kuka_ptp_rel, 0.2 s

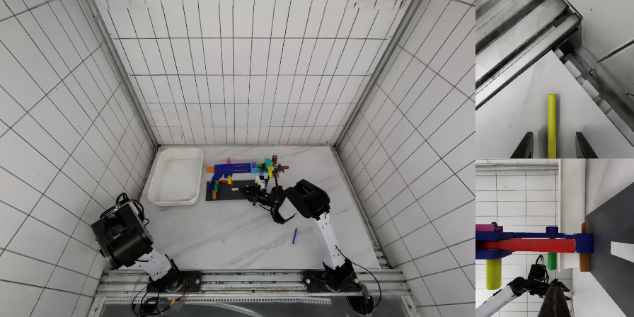R joints 31 138 51 88 -35 93, 376 43 73, 38 92 2, -1 2 -100, 0. L joints 41 93 44 -46 -31 -103, 114 510 26, -38 34 -86, 65 76 1, 31. Camera -120 61 893, 65 0 -76, 0 -100 0

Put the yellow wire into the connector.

L: PTP_REL {A1 0.21, A2 0.69, A3 -0.95, A4 1.35, A5 -0.03, A6 0.59}
L: GRIP(31.4)
